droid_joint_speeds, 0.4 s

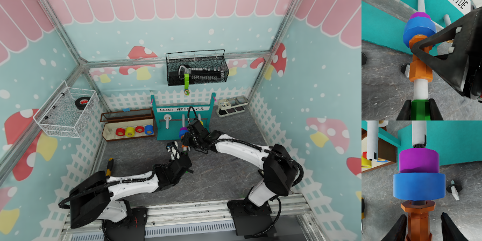R joints 43 93 67 -23 1 51, 329 -15 154, 50 41 -77, -4 -87 -49, 43. L joints -66 84 41 9 -37 -59, 253 -1 149, 82 -34 -46, -5 -85 53, 21. Camera -96 34 852, 64 -3 -77, -7 -100 -1

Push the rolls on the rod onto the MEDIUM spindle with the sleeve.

[-0.01, 0.00, 0.01, -0.02, -0.01, 0.00, 0.53, 0.00, 0.00, 0.00, 0.00, 0.00, 0.00, 1.00]
